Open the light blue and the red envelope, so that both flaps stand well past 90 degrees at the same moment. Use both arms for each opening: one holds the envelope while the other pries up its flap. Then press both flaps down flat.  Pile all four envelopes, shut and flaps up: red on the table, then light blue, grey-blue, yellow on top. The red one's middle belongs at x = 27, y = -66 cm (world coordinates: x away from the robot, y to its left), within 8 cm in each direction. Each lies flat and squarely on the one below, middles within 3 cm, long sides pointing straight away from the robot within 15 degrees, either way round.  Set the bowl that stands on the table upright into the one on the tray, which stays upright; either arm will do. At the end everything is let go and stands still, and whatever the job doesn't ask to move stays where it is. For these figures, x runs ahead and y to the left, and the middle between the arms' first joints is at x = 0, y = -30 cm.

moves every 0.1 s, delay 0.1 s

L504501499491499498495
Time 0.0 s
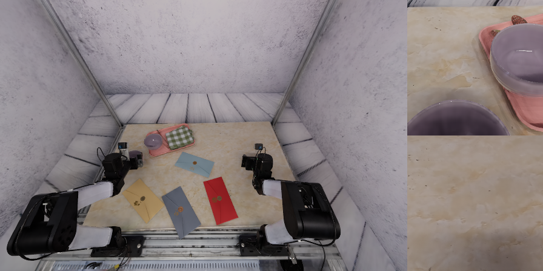C549 R565676368503546589600500497088 L397670364491543590600505507088

L508501497482499496495
L512499496473498495491
L513496494469496494491
L513504487463494493491
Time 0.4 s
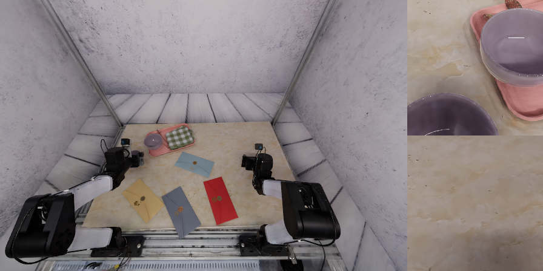C549 R565676368503546589600500497088 L401669365493556582600504505079

L512515479458493493491
L509523475458492494491
L507525472461493495491
L503520473472494497491
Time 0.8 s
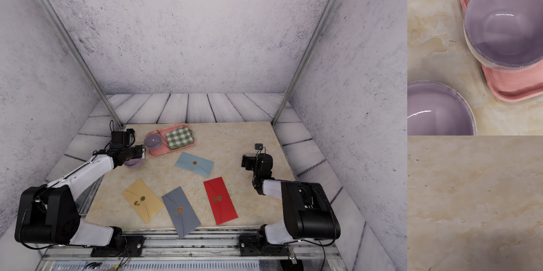C549 R565676368503546589600500497088 L406667365494579561600502507065

L500514478482495498491
L499508483490496499491
L499503491494497500491
L499500496497498500491
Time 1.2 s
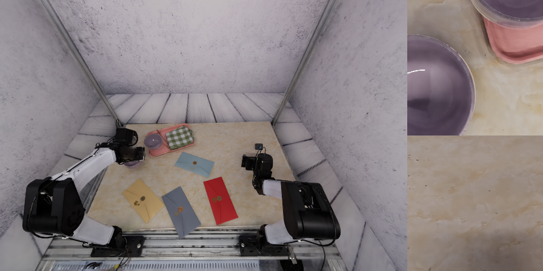C549 R565676368503546589600500497088 L406670359494589545600502510052

L498499499498498500491
L498499500499498500493
hold
hold
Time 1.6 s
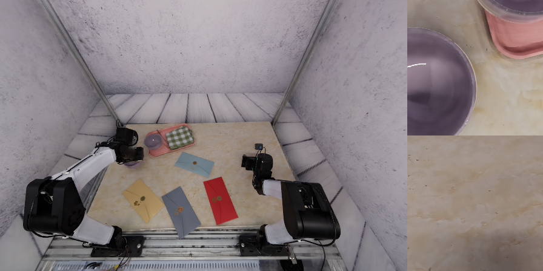C549 R565676368503546589600500497088 L406670359493590543599502511041

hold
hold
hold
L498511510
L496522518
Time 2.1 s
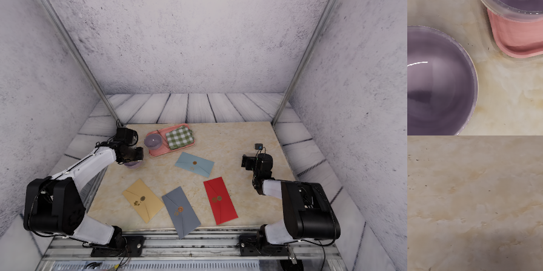C549 R565676368503546589600500497088 L406671358493590542599502512041

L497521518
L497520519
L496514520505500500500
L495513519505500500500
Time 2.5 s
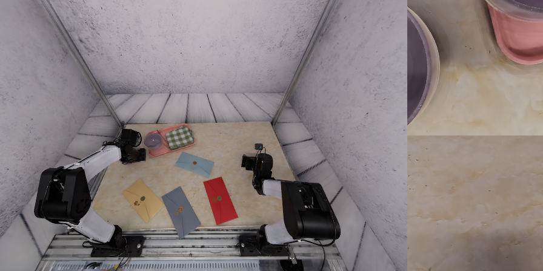C549 R565676368503546589600500497088 L406679362493592539599503512041

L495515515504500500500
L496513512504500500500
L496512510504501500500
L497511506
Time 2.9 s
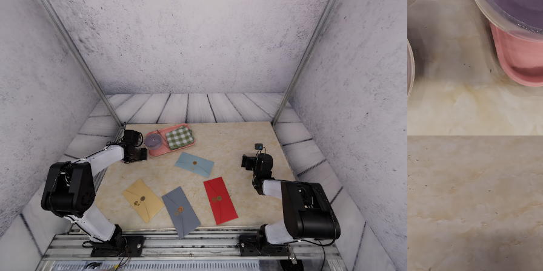C549 R565676368503546589600500497088 L406683366493591541599503512041

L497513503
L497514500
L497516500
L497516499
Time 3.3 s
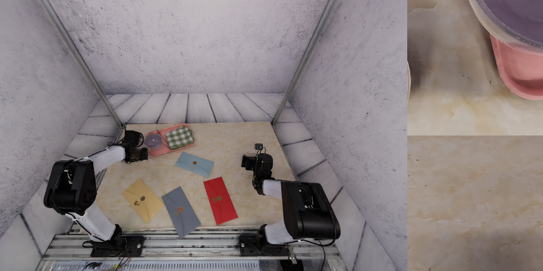C549 R565676368503546589600500497088 L405685368493590543599502512041

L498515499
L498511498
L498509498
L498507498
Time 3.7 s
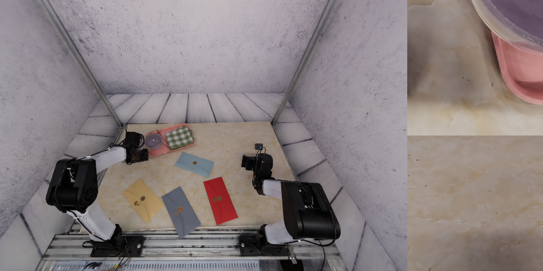C549 R565676368503546589600500497088 L405687368493590543599502512041

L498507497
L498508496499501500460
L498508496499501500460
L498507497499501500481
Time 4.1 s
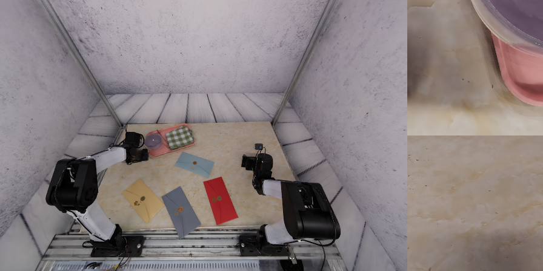C549 R565676368503546589600500497088 L405688368492590543599502513010

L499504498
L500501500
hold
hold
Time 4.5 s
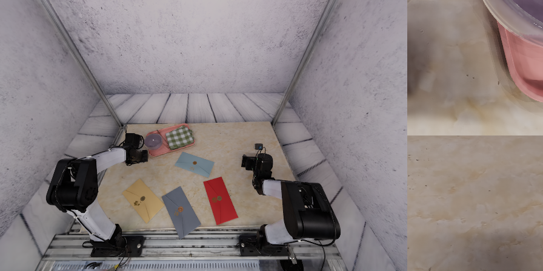C549 R565676368503546589600500497088 L404689368492590543599503512000

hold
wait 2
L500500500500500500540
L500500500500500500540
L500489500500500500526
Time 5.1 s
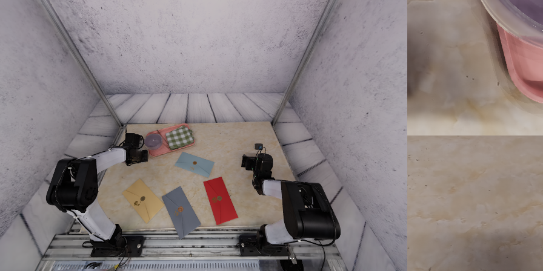C549 R565676368503546589600500497088 L404689368492590543599503512026

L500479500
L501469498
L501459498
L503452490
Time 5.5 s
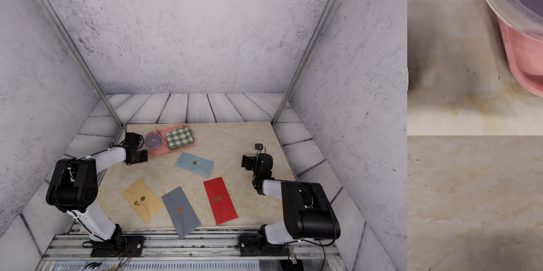C549 R565676368503546589600500497088 L404688367492591541599503512039

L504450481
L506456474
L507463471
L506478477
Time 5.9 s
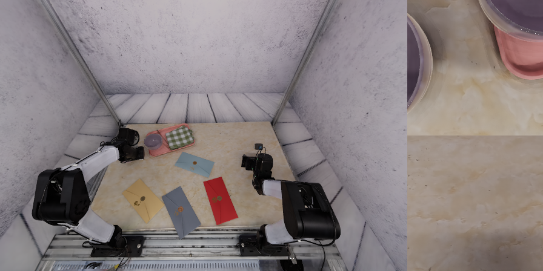C549 R565676368503546589600500497088 L404674363492589545599503512039

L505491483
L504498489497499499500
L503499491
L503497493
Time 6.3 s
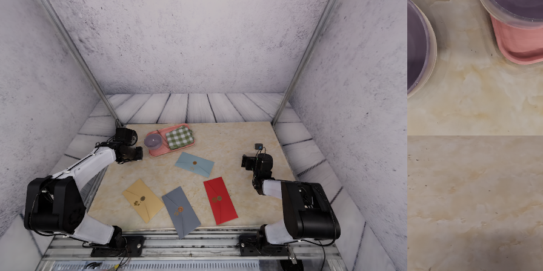C549 R565676368503546589600500497088 L405671360492590544599503511039

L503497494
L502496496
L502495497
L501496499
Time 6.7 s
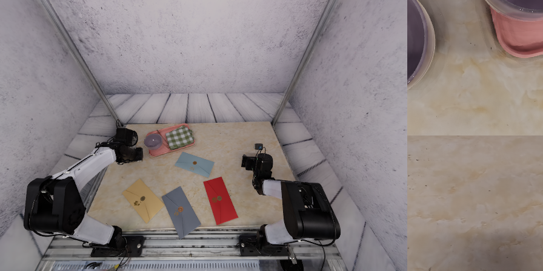C549 R565676368503546589600500497088 L405671358493590542599502512039

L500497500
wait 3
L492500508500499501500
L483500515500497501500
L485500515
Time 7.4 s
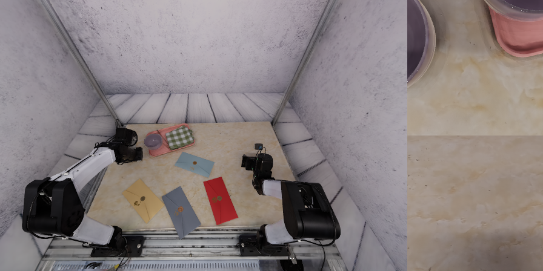C549 R565676368503546589600500497088 L405670358493590543599502513039

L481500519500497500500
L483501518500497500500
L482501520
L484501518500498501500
